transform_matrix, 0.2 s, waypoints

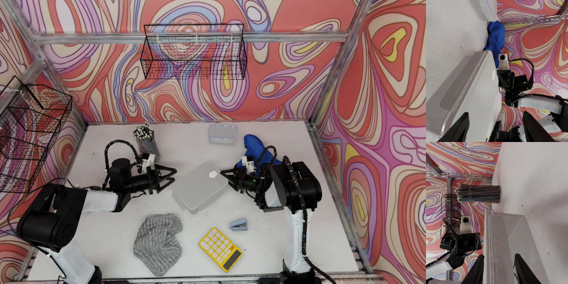R 395 -114 63, 42 89 -15, 2 -17 -99, 31. L 360 86 125, 37 -90 -23, -2 -25 97, 57. Camera -120 -67 905, 63 0 -77, -2 -100 -1
right matrix: 0.905 0.015 0.424 0.395 -0.416 -0.168 0.894 -0.114 0.085 -0.986 -0.146 0.063; gripper: 0.031
left matrix: 0.927 -0.016 0.374 0.360 0.358 -0.249 -0.900 0.086 0.107 0.968 -0.226 0.125; gripper: 0.057

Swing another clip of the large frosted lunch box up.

right matrix: 0.916 0.029 0.400 0.392 -0.390 -0.167 0.906 -0.111 0.094 -0.985 -0.142 0.063; gripper: 0.028
left matrix: 0.929 -0.033 0.369 0.362 0.350 -0.246 -0.904 0.084 0.120 0.969 -0.217 0.128
